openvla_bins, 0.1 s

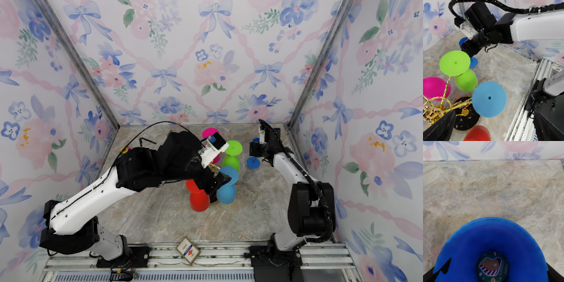R 239 32 905, -4 -7 100, 100 -1 4, 80. L 23 83 556, 72 9 68, 50 61 -61, 91. Camera 879, -1 -64 -77

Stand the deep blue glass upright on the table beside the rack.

128 130 130 128 129 128 187 130 129 132 127 127 129 254
